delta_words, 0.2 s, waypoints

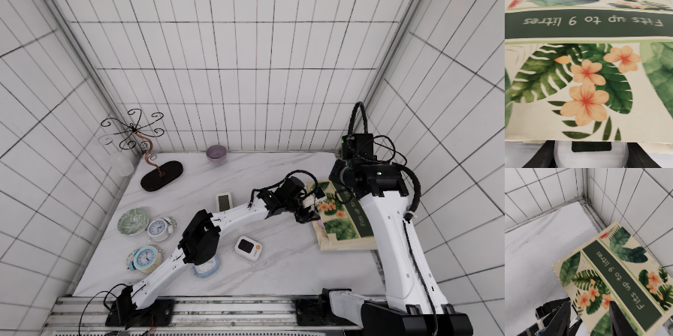R 302 485 383, 35 72 60, 87 0 -50, 36. L 250 707 373, 85 53 3, 10 -10 -99, 54. Camera 800, 0 76 65, 100 0 0

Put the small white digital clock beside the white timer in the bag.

R right 0 tipaway 0 close 1 L right 2 down 8 near 5 tipnear 1 ccw 1 tipleft 1 close 17
